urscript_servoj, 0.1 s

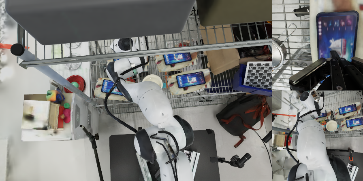R joints 10 65 10 -64 -13 134 -75, 763 217 72, 12 1 -99, -99 -11 -12, 1. Camera 339 165 1311, 19 0 -98, -1 -100 0
servoj([0.1665, 1.1298, 0.1745, -1.1094, -0.2252, 2.3419, -1.3028])
rq_move(253)

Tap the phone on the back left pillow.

servoj([0.1394, 1.0580, 0.1952, -1.1875, -0.2144, 2.3230, -1.3329])
rq_move(254)
